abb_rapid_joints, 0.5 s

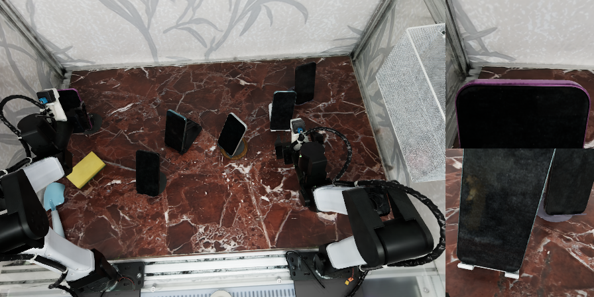R joints 10 93 20 50 10 -7, 381 -267 77, 92 -1 -40, 6 -98 18, 91. L joints 19 106 50 39 14 5, 492 427 142, 95 5 -30, 6 -100 0, 72. Camera 13 -34 864, 39 0 -92, -5 -100 -2
T_ROB_R: MoveAbsJ [10.3,93.0,19.8,49.8,10.5,-7.3], vmax, fine, tool0;
T_ROB_R: g_MoveTo 91.4;
T_ROB_L: MoveAbsJ [19.3,105.5,50.1,38.7,14.4,4.8], vmax, fine, tool0;
T_ROB_L: g_MoveTo 71.6;

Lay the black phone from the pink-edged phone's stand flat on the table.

T_ROB_L: MoveAbsJ [15.3,73.7,40.6,0.5,10.1,7.4], vmax, fine, tool0;
T_ROB_L: g_MoveTo 30.9;
